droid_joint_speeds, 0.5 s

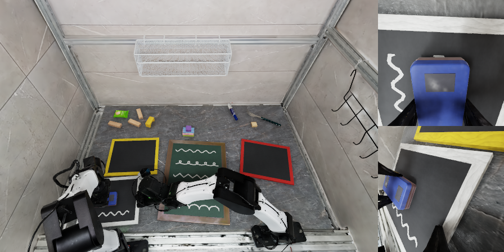R joints 70 133 84 7 0 54, 204 254 21, 26 71 -66, 36 -70 -61, 0. L joints 17 83 41 -45 -9 -73, 209 399 32, 0 16 -99, 100 2 0, 53. Camera -111 69 898, 62 -7 -78, -11 -99 1

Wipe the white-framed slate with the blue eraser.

[0.00, 0.00, -0.01, 0.00, 0.00, 0.00, 1.00, 0.05, 0.08, 0.01, 0.01, 0.02, 0.05, 0.58]
